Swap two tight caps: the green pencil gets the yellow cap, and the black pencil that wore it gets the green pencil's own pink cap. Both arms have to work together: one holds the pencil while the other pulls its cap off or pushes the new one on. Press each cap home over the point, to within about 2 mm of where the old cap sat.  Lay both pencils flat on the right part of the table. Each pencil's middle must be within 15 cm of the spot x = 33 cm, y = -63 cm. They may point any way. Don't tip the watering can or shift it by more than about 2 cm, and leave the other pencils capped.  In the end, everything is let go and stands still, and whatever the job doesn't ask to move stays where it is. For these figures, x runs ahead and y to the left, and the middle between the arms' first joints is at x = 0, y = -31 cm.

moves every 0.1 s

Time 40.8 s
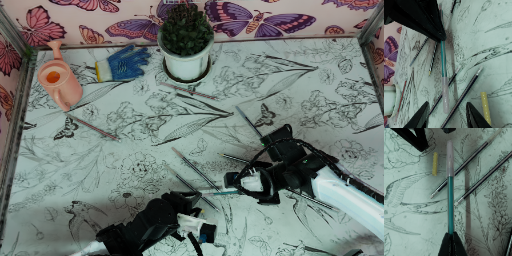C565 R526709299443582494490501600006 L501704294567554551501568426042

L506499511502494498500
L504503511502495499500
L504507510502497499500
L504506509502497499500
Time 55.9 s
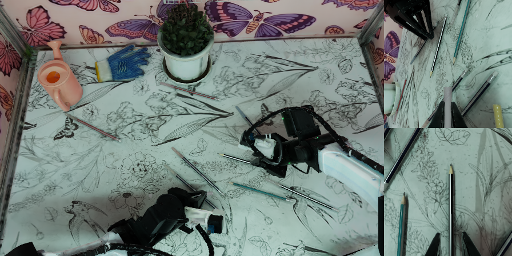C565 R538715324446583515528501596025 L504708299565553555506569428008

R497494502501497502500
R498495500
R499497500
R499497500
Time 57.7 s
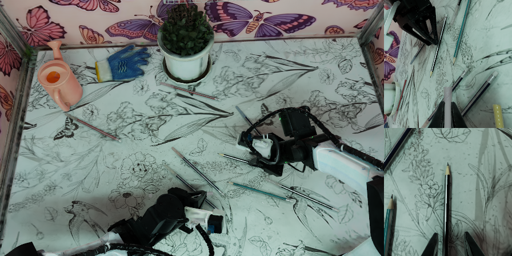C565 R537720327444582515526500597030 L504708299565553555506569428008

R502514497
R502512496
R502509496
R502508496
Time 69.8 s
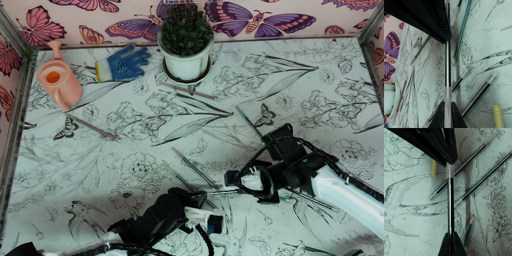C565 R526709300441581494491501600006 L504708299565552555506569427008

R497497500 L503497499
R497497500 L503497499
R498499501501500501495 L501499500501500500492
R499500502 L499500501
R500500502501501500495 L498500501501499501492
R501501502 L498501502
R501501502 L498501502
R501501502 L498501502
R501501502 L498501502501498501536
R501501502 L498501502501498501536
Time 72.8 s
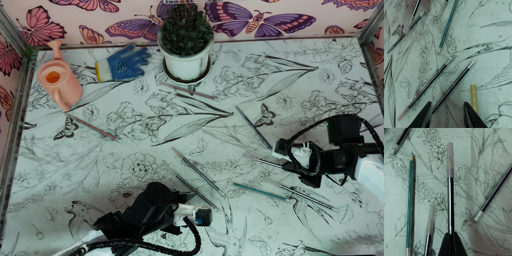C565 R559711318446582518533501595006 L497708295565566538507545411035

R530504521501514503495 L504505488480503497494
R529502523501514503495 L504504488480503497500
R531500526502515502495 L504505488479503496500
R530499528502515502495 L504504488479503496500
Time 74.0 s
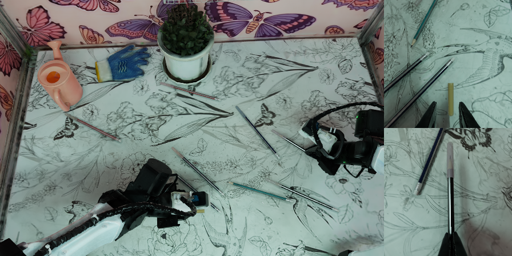C565 R577717331453582533559501581006 L497713291568573507507504400026

R500513500 L504498493493502497500
R501512501 L504497494494502497500
R500512500 L504496494495502497500
R500512500 L504497495495502497500
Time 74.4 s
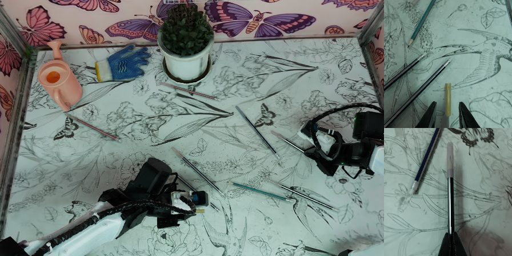C565 R577720331453582534559501581006 L497713290569573504506501400026

R500510499 L503497496496501498500
R500508499 L502499497497501498500
R500506499 L501499498
R500505499
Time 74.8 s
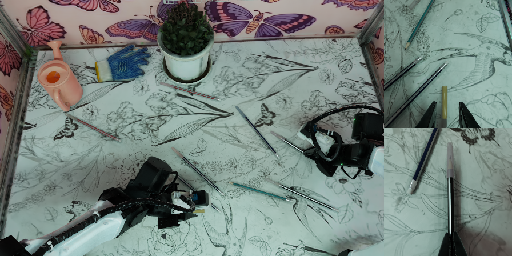C565 R577721332453581534559500581006 L498712290570571501504497400026

R500505498
R500505498
R500505498
R500503499
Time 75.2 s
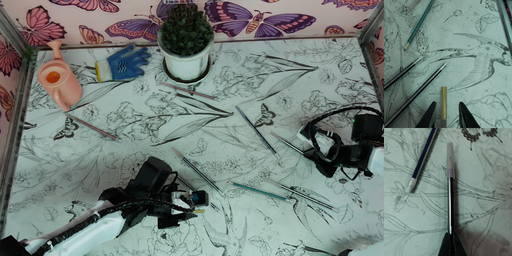C565 R577723331453582534559501581006 L498712289571571501504497400026

hold
hold
hold
hold
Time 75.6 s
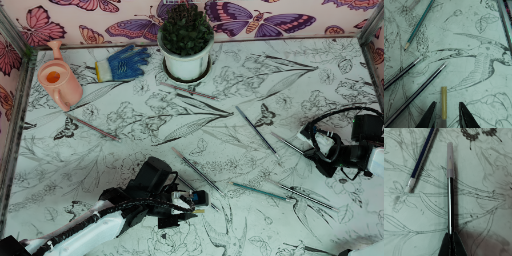C565 R577723331453581534559501580006 L498712289570571501504497400026

R499500499499500501521
R499500499499500501521
R499500499500500501516
hold
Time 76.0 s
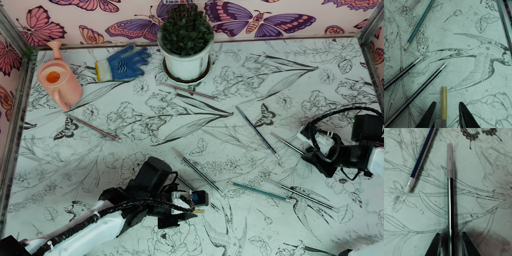C565 R577723331453581534560501580025 L498712289570571501504497400026

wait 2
R499493500
R499488500
R497478499
R496467500501499500500
R484465495503495499500
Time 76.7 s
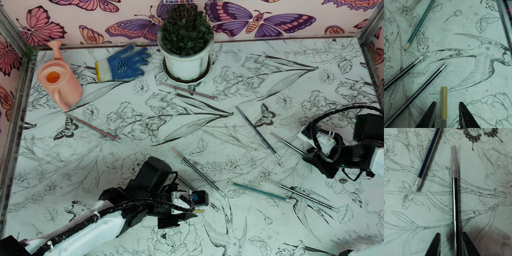C565 R577721330453582533560503580025 L498712290571571501504497400026

R473471487503491499500
R474483485501491500500
R471493478499491500500
R469498475498490500500
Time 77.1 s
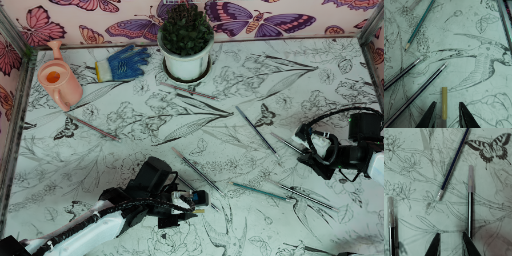C565 R569714325450581530553501585025 L498712290571571501504497400026

R466498474499489500500
R465495476501488499500
R465496476501489499500
R467496477502490499500
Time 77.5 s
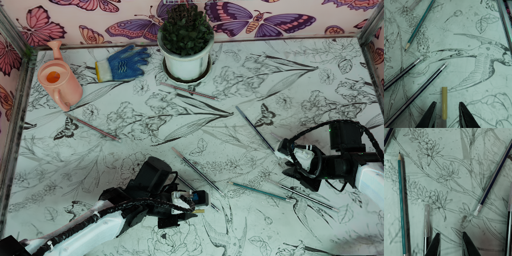C565 R558714316446581522541503591025 L498712290571571501504497400026

R470497479502491499500
R476497483502493498500
R479497488502494498500
R484497492503495498500
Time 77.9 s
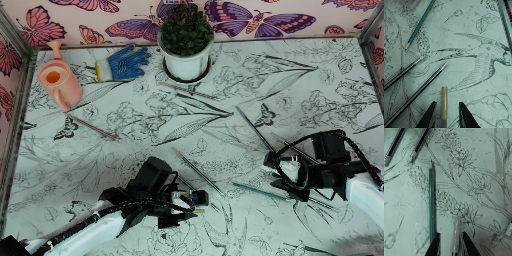C565 R549714309444581515532504595025 L498712290570571501504497400026

R487497494503496498500
R492498497503498498500
R493497498504498498500
R494497499504498498500
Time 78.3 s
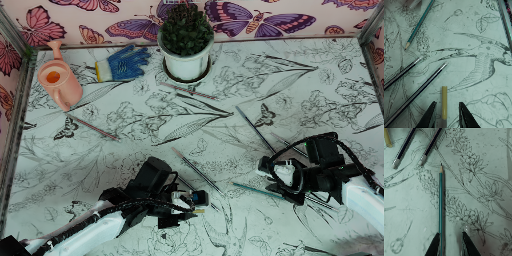C565 R546714306443581513529504596025 L498712290570571501505497400026

R493497498504498498500
R492496498504498498500
R492497498504498498500
R494497499504498498500
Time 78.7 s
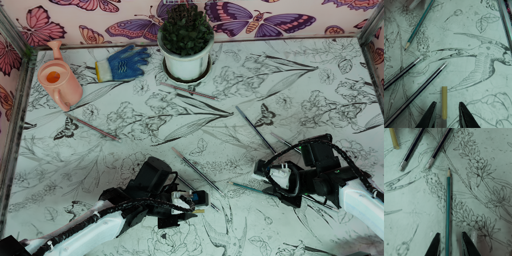C565 R544714305443581512526504596025 L498712290570571501505497400026

R497497501504499498500
R499497503504500498500
R500496503504500498500
R500496503504500498500
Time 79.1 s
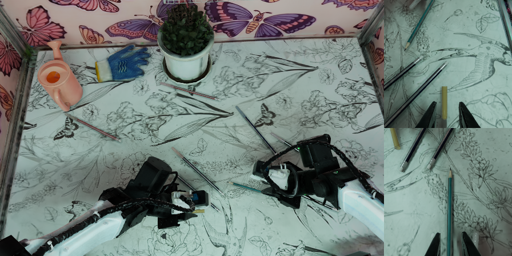C565 R543714304443582512526504596025 L498712290570571501505497400026

R500496503504499498500
R500497503503499499500
R500499502
hold
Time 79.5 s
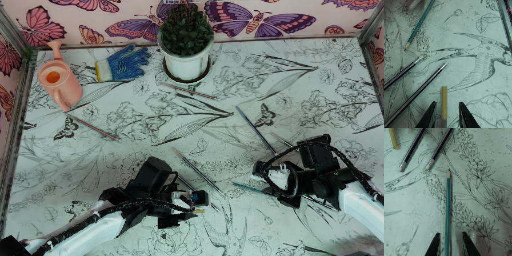C565 R543714305444582514526501597025 L498712290570571501505497400026

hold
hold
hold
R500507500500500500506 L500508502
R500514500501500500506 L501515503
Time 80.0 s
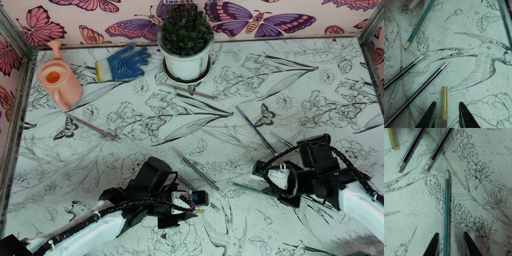C565 R543714305444582515526500597029 L498714290570571501505497400026

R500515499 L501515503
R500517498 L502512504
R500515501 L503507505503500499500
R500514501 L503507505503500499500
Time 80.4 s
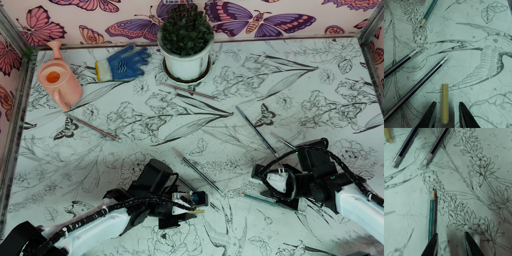C565 R543718304444582515526500597030 L498718290569572501505496400026

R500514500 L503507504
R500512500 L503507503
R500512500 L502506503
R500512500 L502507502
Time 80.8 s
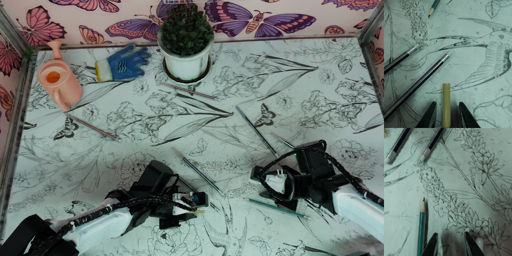C565 R543721305444581516526499597030 L498721291569572501506496400026

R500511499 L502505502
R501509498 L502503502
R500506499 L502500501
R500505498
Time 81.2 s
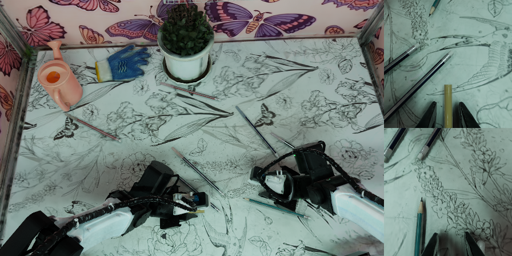C565 R543722305444581516526499597030 L498722291570572502506497400026

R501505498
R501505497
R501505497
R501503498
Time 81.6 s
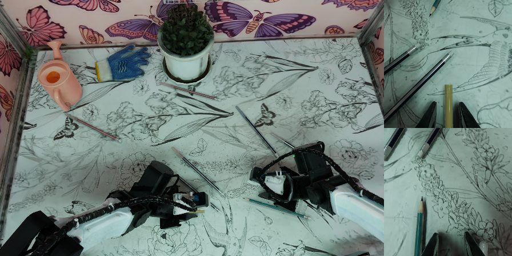C565 R543724304444582515526500597030 L498722291570572502506497400026

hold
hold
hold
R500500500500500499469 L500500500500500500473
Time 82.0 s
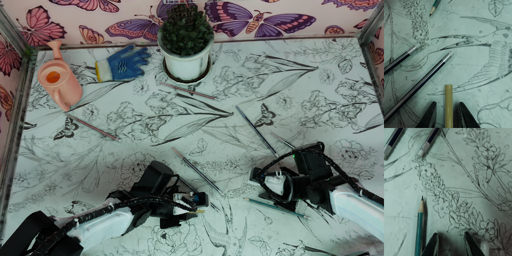C565 R543724304444582515526500597021 L498722291570572502506498400017

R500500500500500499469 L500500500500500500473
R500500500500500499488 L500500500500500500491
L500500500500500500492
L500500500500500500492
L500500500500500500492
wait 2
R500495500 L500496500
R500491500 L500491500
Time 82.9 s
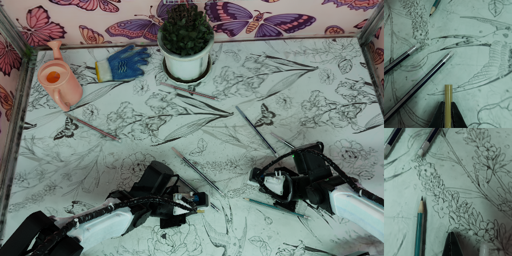C565 R543724304445582515525500597000 L498722291570572502506498400008

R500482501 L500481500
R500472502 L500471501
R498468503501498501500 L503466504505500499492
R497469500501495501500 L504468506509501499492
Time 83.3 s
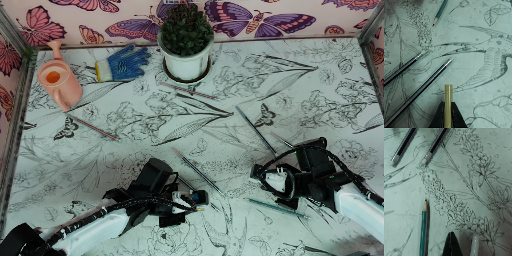C565 R543718305446583515525499597000 L498717291570571503506499400008

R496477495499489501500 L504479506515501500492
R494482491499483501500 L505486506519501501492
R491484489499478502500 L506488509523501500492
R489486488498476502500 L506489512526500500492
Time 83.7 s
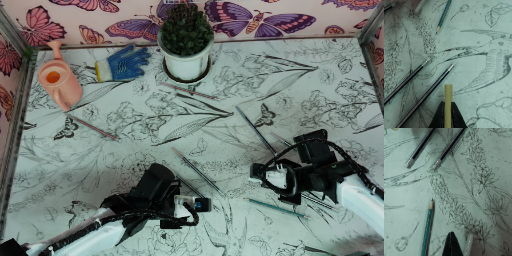C565 R542712304446584508512498599000 L499714292569571514503516401008

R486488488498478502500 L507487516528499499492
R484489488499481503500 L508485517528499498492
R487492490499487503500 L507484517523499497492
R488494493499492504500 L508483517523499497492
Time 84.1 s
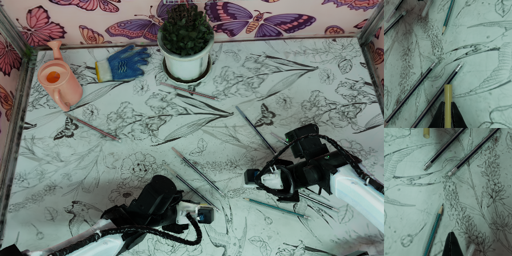C565 R539710302446584498495499600000 L500713294567568528501537407008

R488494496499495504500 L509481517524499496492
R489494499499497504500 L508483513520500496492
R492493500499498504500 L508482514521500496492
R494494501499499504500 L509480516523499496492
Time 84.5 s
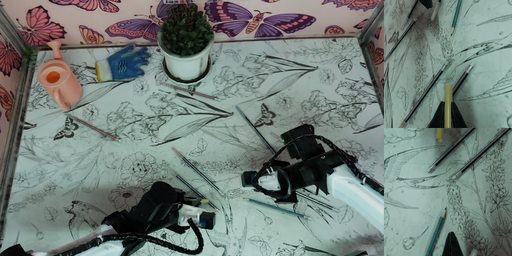C565 R538710301446584496492499600000 L501712296568563539500553415008

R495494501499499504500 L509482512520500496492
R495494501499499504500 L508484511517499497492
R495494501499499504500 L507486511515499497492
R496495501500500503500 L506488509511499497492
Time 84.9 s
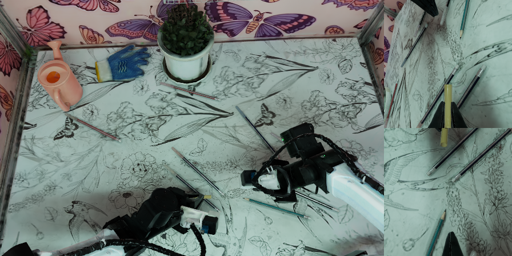C565 R537709301445583496492500600000 L502710298568556547499565424008

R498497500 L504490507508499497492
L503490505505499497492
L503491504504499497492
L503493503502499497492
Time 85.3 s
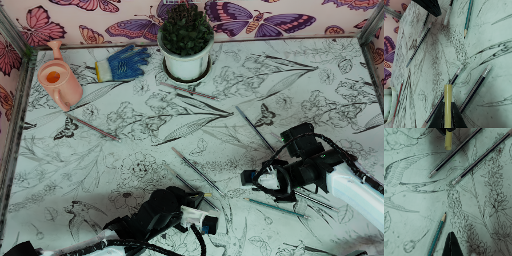C565 R536709301444582495491500600000 L503709299568554550500568427008

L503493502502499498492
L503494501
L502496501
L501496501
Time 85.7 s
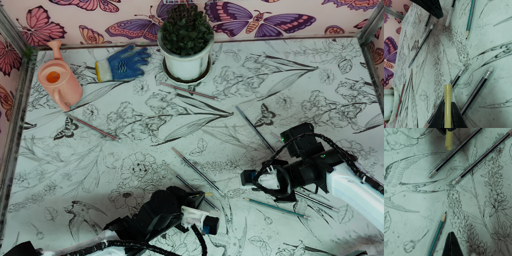C565 R536709301444582495491500600000 L503709299568553551500569428008

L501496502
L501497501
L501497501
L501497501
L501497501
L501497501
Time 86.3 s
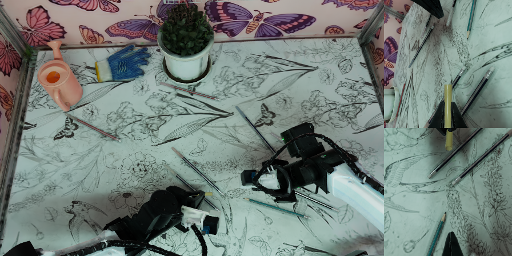C565 R536709301443582495491499600000 L503709299568553551501569428008

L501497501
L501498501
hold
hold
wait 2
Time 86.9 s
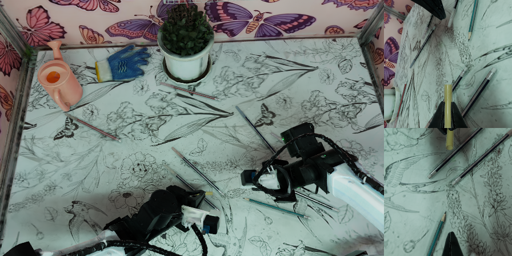C565 R536709301443582495491499600000 L503708300569552551501569428008

hold
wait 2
R506502497500503500514
R511504494500506500510
R521507489500512500516
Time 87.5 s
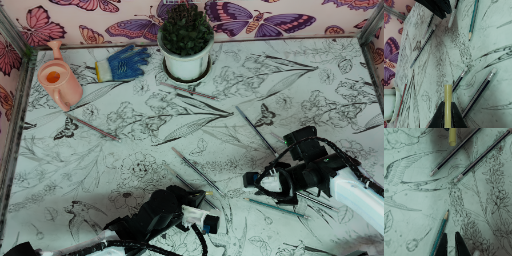C565 R538709299443582497494500600012 L503708300569552551501569428008

R527508489500515500508
R523507492500514500505
R519506494500512500508
R517506495500511500508
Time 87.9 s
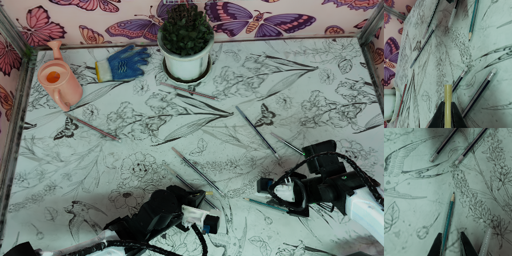C565 R546711296443582505509500600023 L503708300569552551501569428008

R517506495499510500500
R515505496499509500500
R512504497499507499500
R508504496499505499500
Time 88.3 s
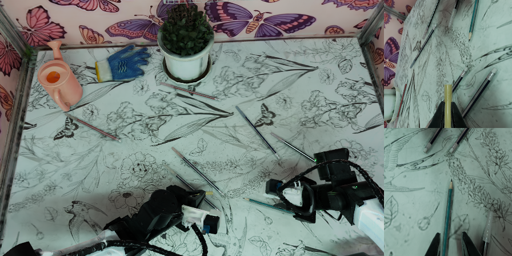C565 R550712295443582511518499598025 L503708300569552551501569428008

R507504496499504499500
R508505496499504499500
R510505496499505499500
R510505495499505499500
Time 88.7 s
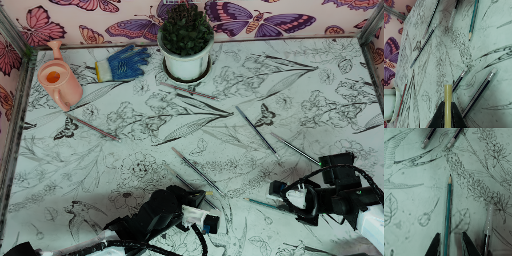C565 R552713294444582514522499597025 L503708300569552551501569428008

R507504496498504500500
R504503497498502500500
R502503498
R501503497
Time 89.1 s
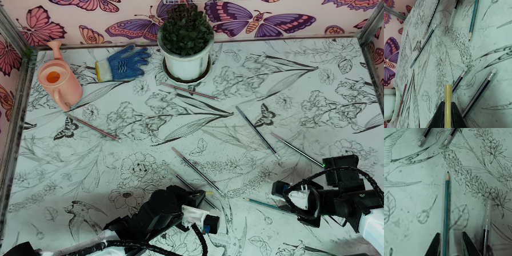C565 R553713294444581516525498597025 L503708300569552551501569428008

R501502498
R501503498
R501502498
R500502498
R500501498
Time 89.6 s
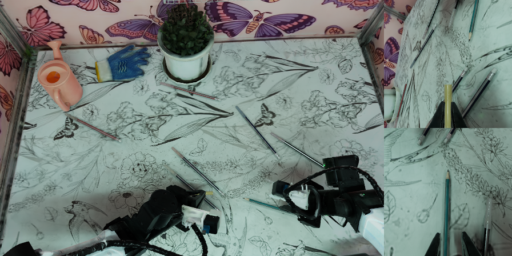C565 R554714294444582515525499597025 L503708300569552551501569428008

hold
hold
hold
hold
R500508500500500500506
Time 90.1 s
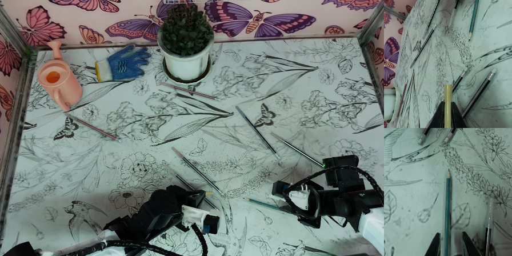C565 R554714293445582514525500597026 L503708300569552551501569428008

R500515500499500500506
R500514500
R499511505
R499508508504500500500
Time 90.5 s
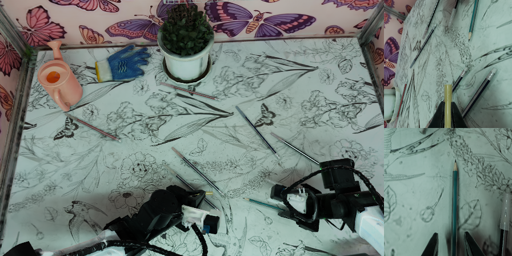C565 R554719291445583511525504597030 L503708300569552551501569428008

R499508507504500500500
R499508506503500500500
R499506507504500500500
R499506507503500500500
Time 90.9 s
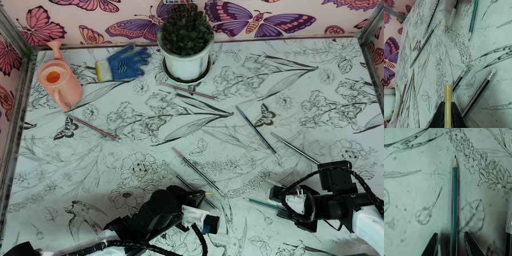C565 R554722291445583511525504597030 L503708300568552551501569428008

R499507506503500500500
R499505506503500500500
R500503505503500500500
R500501505
